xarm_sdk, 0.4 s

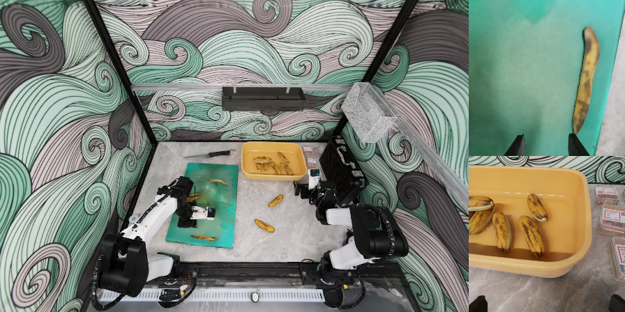R 384 -287 88, 91 14 -39, 13 -99 -3, 93. L 185 227 80, 0 -24 -97, -100 1 0, 33. Camera -134 62 892, 65 0 -76, 0 -100 0
right.set_servo_cartesian([383.9, -287.1, 88.3, -175.1, -66.8, 3.1])
right.set_gripper_position(850)
left.set_servo_cartesian([184.7, 227.2, 80.5, 179.9, -13.8, -90.8])
left.set_gripper_position(300)

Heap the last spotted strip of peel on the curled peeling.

right.set_servo_cartesian([384.0, -287.1, 88.5, -175.1, -66.9, 3.1])
left.set_servo_cartesian([157.6, 218.9, 84.7, 179.6, -14.4, -94.6])
left.set_gripper_position(311)
